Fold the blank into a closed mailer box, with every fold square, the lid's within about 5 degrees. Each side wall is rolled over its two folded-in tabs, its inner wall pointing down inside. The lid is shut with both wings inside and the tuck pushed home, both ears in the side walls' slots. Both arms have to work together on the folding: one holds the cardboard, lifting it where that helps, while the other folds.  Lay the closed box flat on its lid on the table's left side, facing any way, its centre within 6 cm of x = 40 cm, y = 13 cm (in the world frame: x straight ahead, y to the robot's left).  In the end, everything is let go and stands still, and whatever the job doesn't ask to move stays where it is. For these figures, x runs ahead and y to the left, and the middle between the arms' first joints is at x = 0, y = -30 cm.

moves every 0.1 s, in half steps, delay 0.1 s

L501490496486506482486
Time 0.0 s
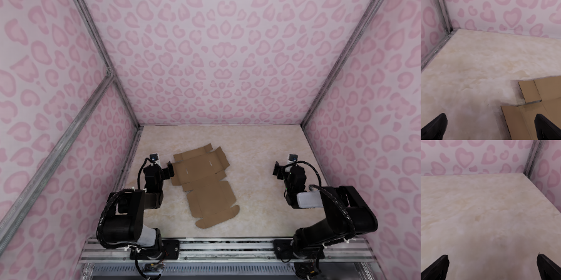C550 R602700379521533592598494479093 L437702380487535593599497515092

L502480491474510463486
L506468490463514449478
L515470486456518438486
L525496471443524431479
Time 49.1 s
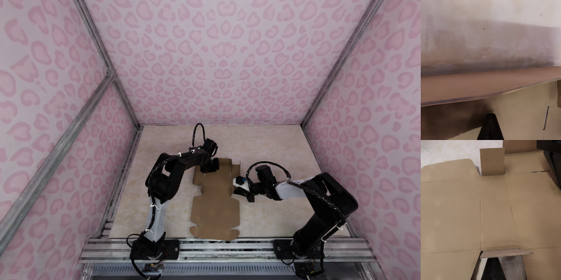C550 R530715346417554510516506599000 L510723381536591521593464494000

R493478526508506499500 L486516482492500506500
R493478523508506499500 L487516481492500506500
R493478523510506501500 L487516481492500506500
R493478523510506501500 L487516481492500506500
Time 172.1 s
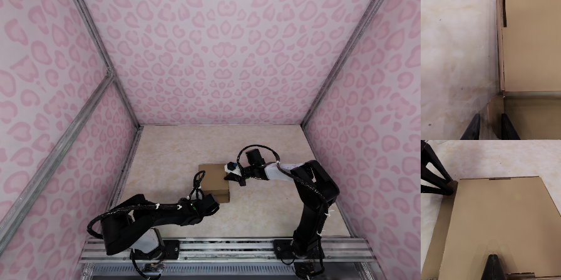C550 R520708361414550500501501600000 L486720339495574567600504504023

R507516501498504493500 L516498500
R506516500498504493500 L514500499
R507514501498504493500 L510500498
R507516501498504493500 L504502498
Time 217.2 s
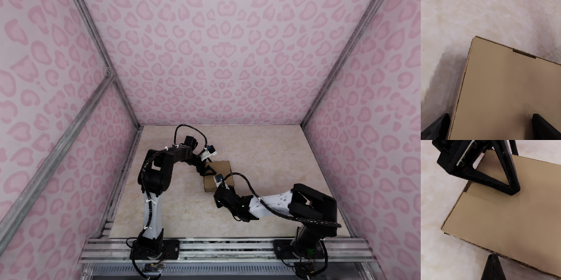C550 R510709349465559573591502542000 L507714378582557496519466408086

R514530457489494491500 L494510489493500508500
R517538456486494488500 L494510489493500508500
R519540458486494488500 L494510489493500505500
R519540458488492487500 L494510489493500505500
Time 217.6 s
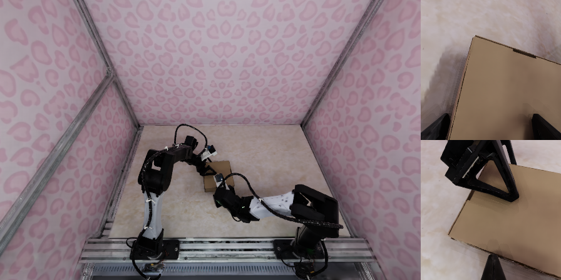C550 R510708349465558574591503541000 L507714378581558495520466408086

R519540458488492487500 L495508490495500503500
R520540462488492487500 L495508490495500503500
R521538470488494487500 L495508490495500503500
R514528481491496489500 L495508490495500503500
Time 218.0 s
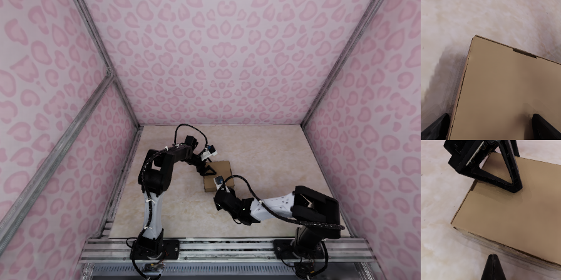C550 R511711345466561571590501543000 L507714378581558495520466408086

R506516487494498495500 L495508490495500503500
R501508493 L495508490495500503500
R500504497 L495508490495500503500
L495508490495498503500
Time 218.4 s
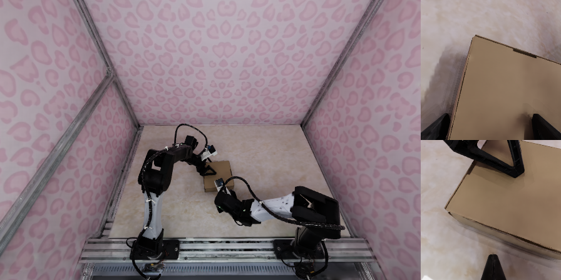C550 R512712344466564569590500543000 L507714378581559495520466408086

L495508490495498503500
L495508490495498503500
R530480487 L496486499495498503500
R560460471 L495464506495498503500
R591458476503492503514 L495422509
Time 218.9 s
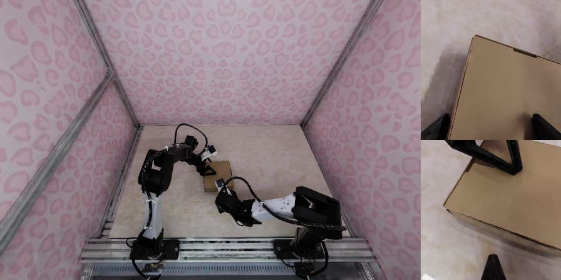C550 R516711341467564569590500544000 L506714377579561495521465409086

R598468488506486502509 L499380510
R606492497506480500511 L527380503507506504500
R604498503507476498500 L555390495519512512500
R592488501510470504512 L574404482527518521500
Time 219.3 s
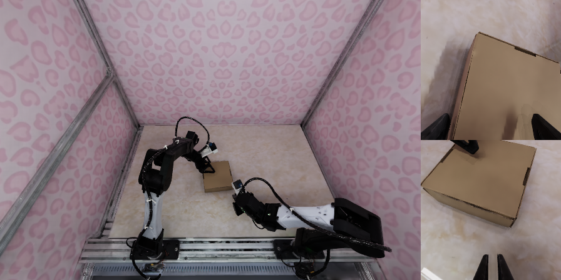C550 R533708339463563568589502546012 L506710377571570491525464410086

R584480502512468505509 L579410479529518525500
R582482498512464505512 L576408489533516526495
R583488493510460501508 L572410500533512526495
R549502484504464495505 L588434506530510526500
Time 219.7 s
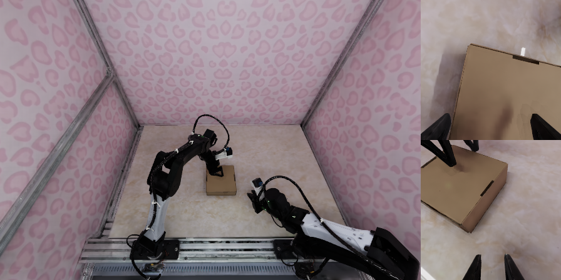C550 R555703342456555570586503552029 L518706371549587491516481403081

R508510475500466494500 L607462509526508528500
R474514472497468495500 L620492509522508530500
R482514481495480496500 L621504505518506531500
R489508491498488496500 L578506505512498516500
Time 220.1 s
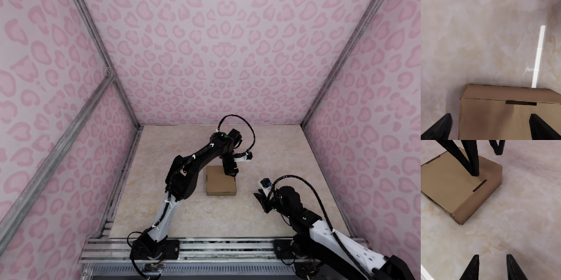C550 R557703341449555566580502560029 L538709371527596500505498400081

R492504493500492497500 L534506503506492502500
R495502496 L497508500498488493500
L503504518502486483500
L520476526504488474500
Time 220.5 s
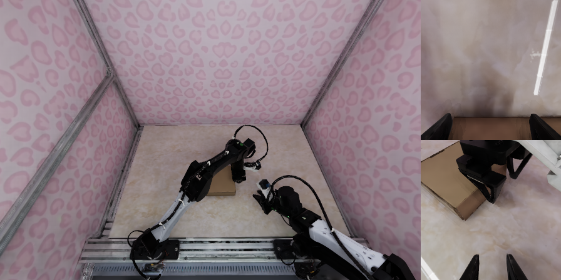C550 R556704340447556564578501563029 L538721368513599499504498400081

L536446529508488470500
L543426533509490465500
L542428529508490467500
L540428527508490467500
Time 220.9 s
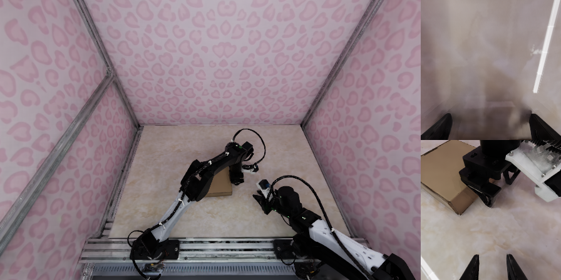C550 R556704340447556564578501563029 L537724368512599499504499400081

L539428526506490468500
L535428520505492470500
L532434512503496473500
L529450504500500479500
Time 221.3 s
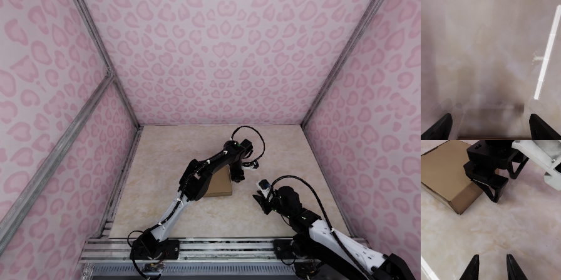C550 R556704339447556564577501563029 L539720371518598503508501400081

L520474496498502487500
L509500492
L501514490
L497514492
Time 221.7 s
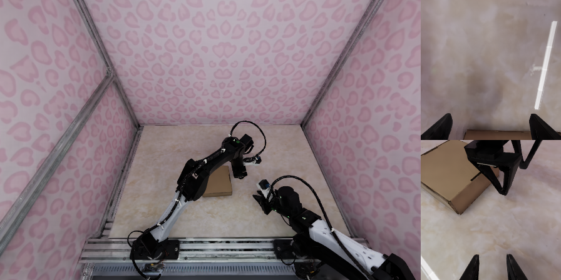C550 R556704339447556564577501563029 L542713372527596503509501400081

L495514493
L494514495
L494514495
L495514496
L495514496
L496512499
L496512499
L489516482499502510500
L482522466498502514500
L475524456500502518500
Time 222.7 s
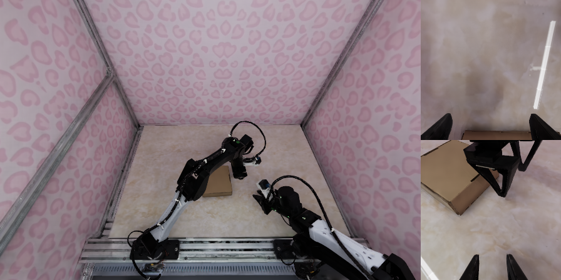C550 R556704340447556564577501563029 L541717370524597501508498400081

L480506453503504518500
L477476475509502508500
L470456498514500499500
L455454503512506495500
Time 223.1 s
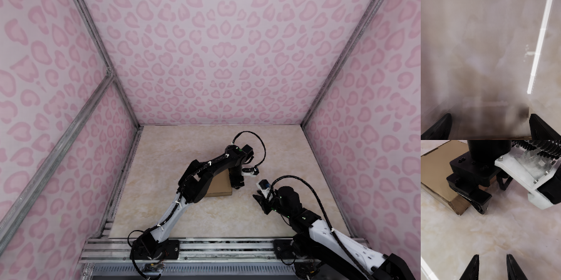C550 R556704340447556564577501563029 L536723361514599496506495400081

L451460507514512493500
L445466508511518494500
L444470506511524494500
L435472504511532494500
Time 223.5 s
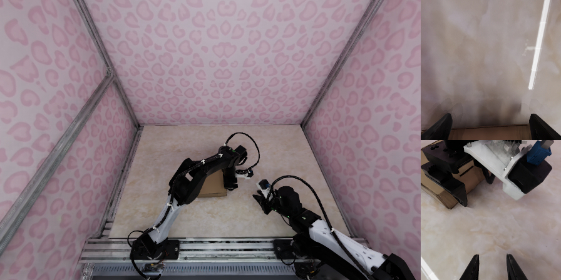C550 R556704340447556564578501563029 L526721359513599496500496400081

L428472500509538492500
L421472505509538492500
L420472512511536491500
L440472514509528489500
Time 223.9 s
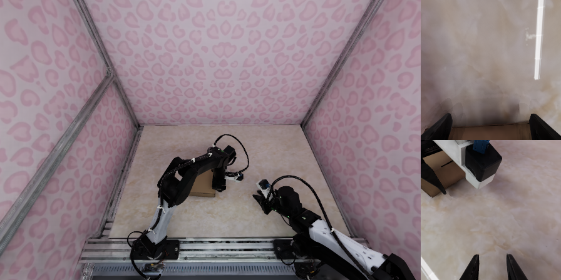C550 R556704340447556564578501563029 L512720357513599494485496401081

L440474519508522491500
L436476524507516492500
L442478521507510492500
L433480521505508494500
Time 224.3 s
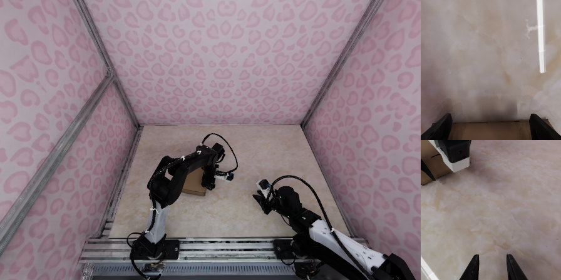C550 R556704340447556564578501563029 L501720360514599494479497402081

L431480521505506494500
L440480519505506494500
L433480521505506494500
L431480521507508495500
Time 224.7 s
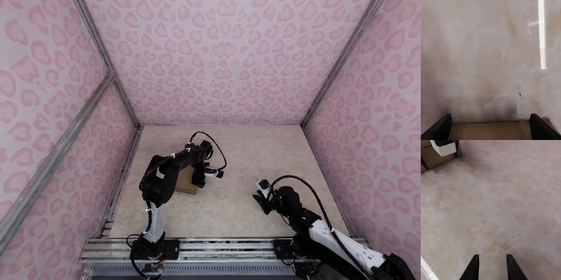C550 R556704340447556564578501563029 L490719363514599494479497402081

L439480518507508495500
L433480518505506497500
L430480519505508497500
L436480515504506495500
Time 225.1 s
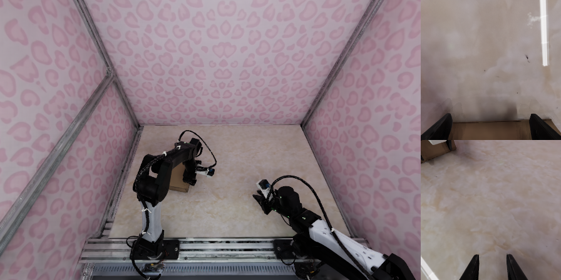C550 R556704340447556564578501563029 L479719367515599495479499402081

L429480515503506497500
L426482512503506497500
L435482507503508497500
L430482510503508497500
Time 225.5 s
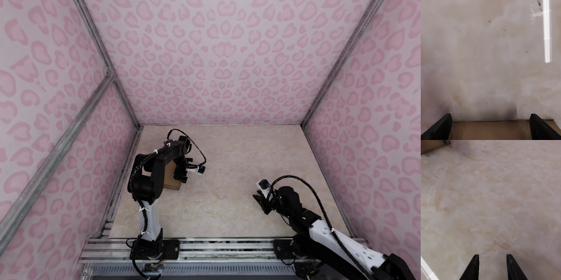C550 R556704340447556564578501563029 L468719370515599496479499402081

L425482509501508498500
L435482507501508498500
L430482513501506498500
L434482517501508498500
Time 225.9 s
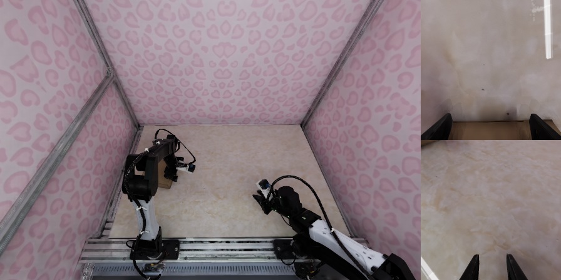C550 R556704340447556564578501563029 L455719371516599496479500402081

L440484517501506498500
L446490513500506500500
L455498506497506500500
L462498504496506499500
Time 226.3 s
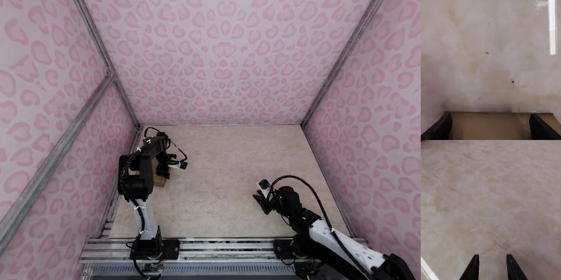C550 R556704340447556564578501563029 L447717374516599499478502402081

L472498502496506499500
L475498502497504500500
L479498500
L477498501
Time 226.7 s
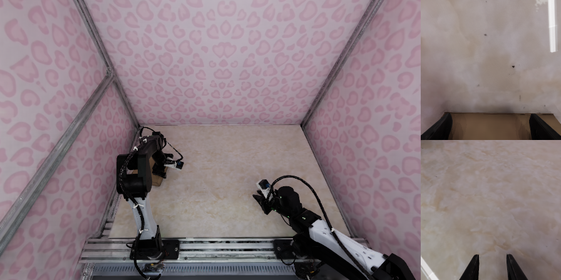C550 R556704340447556564578501563029 L442717375516599498477502403081

L476498503
L476498503
L476498503
L480498501
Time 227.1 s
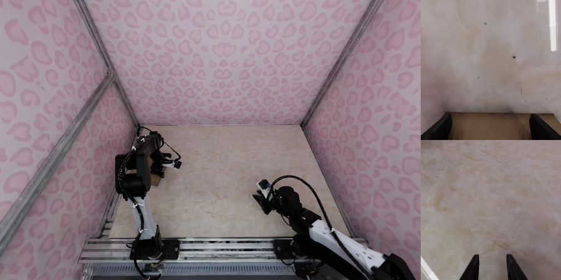C550 R556704340447556564578501563029 L439717376517599498477502403081

L484498500
L490498496
L493498496
L493498496
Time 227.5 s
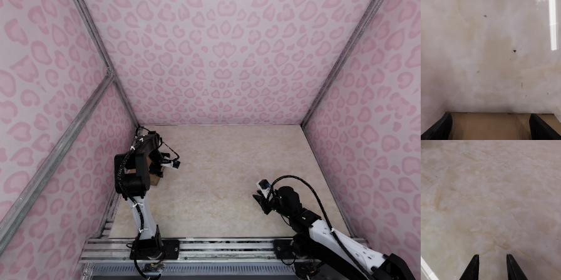C550 R556704340447556564578501563029 L438717376517599498477502403081

L493498496
L494498498
L496500499
hold
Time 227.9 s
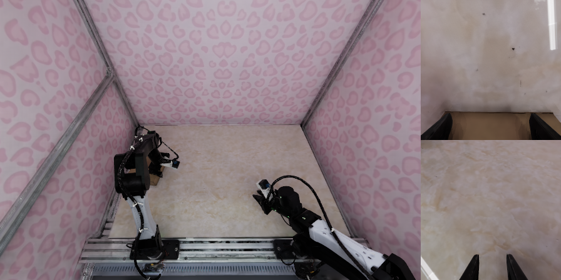C550 R556704340447556564578501563029 L438717376517599497476501403081

hold
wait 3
L524490494
L547480488
L563450483
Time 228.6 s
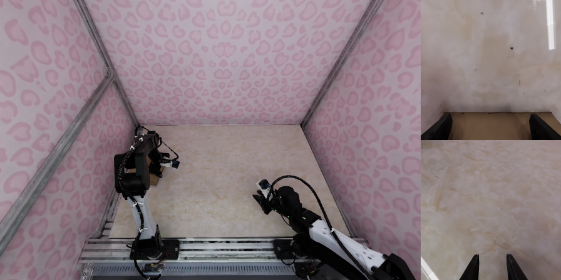C550 R556704340447556564578501563029 L438717376516599496476500403081

L572420481
L561388479
L546368481506496500500
L535364475504494498500
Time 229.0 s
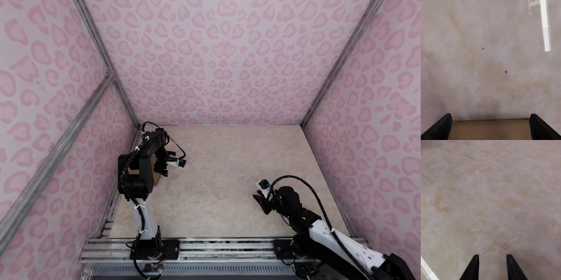C550 R556704340447556564578501563029 L447708374516599495474499403081

L529368464
L522408463
L518444468
L514474472
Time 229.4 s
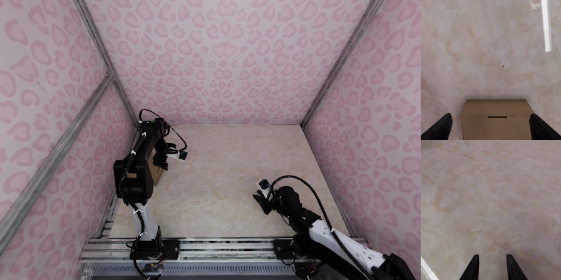C550 R556704340447556564578501563029 L450692373515599497476501403081

L513482482
L514482491
L514482493
L512484495
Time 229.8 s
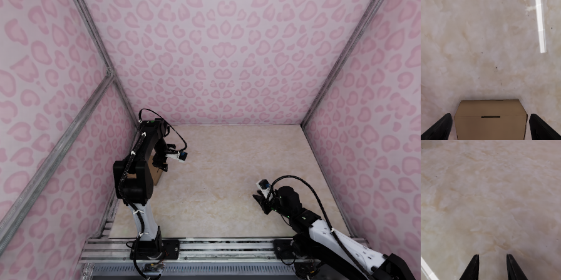C550 R556704340447556564578501563029 L450691371515599494476498403081

L508486497
L504492498
L504502498
L504506498
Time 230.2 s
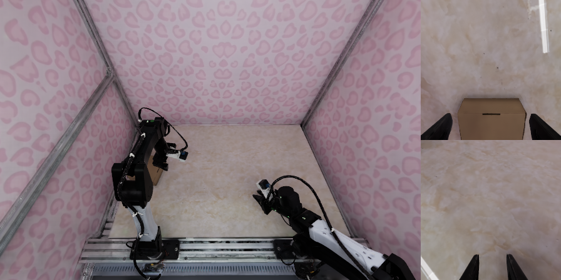C550 R556704340447556564578501563029 L451689371515599497477501403081

L503506500
L503506500
L502504501
L500504500
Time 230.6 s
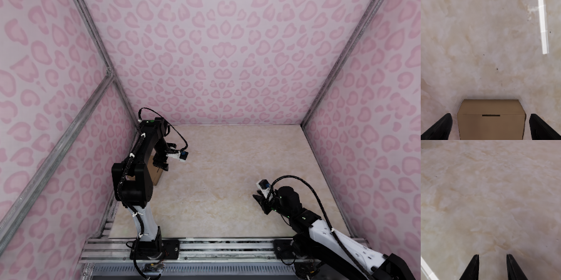C550 R556704340447556564578501563029 L451689370516599497477501403081

L500504500
L500504500
hold
hold
hold
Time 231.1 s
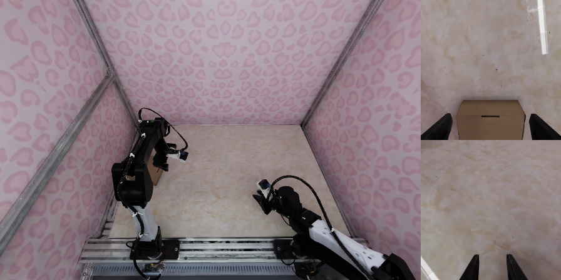C550 R556704340447556564578501563029 L452689370516599496477500403081

hold
hold
hold
hold
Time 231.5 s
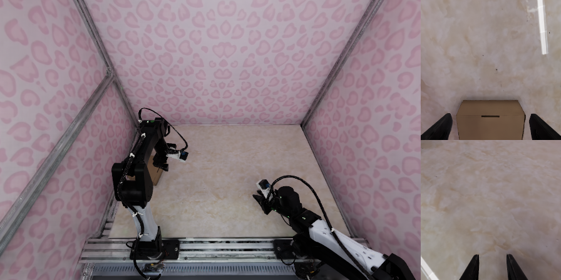C550 R556704340447556564578501563029 L452689370516599496477500403081

hold
hold
hold
hold
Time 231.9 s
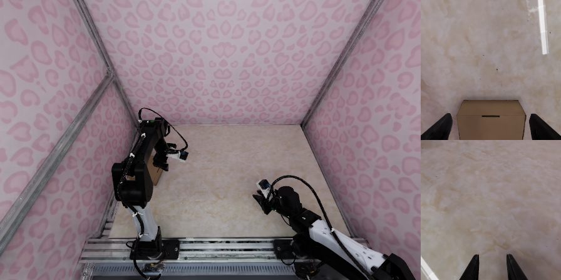C550 R556704340447556564578501563029 L452689370516599497477501403081

hold
hold
hold
hold
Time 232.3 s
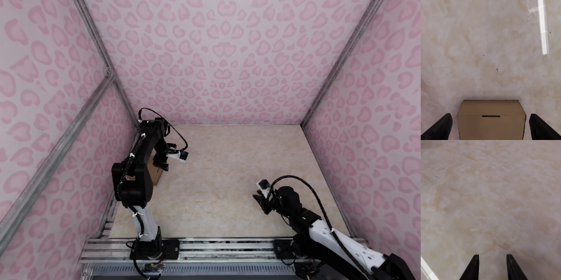C550 R556704340447556564578501563029 L452689370516599497477501403081

done
